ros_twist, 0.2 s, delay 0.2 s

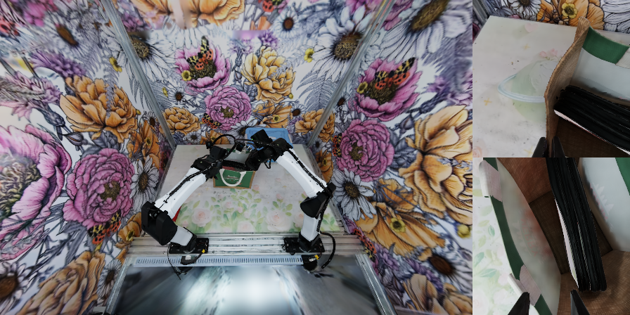R 331 1 274, 25 50 -83, 89 -45 0, 31. L 375 197 250, 74 21 -64, 24 -97 -4, 6. Camera -138 59 882, 65 -1 -76, -1 -100 0

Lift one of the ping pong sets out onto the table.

right_twist: {linear: {x: 0.000, y: 0.000, z: 0.000}, angular: {x: 0.00, y: 0.00, z: 0.00}}
right_gripper: {position: 0.031}
left_twist: {linear: {x: 0.000, y: 0.004, z: 0.003}, angular: {x: 0.02, y: 0.00, z: 0.01}}
left_gripper: {position: 0.000}
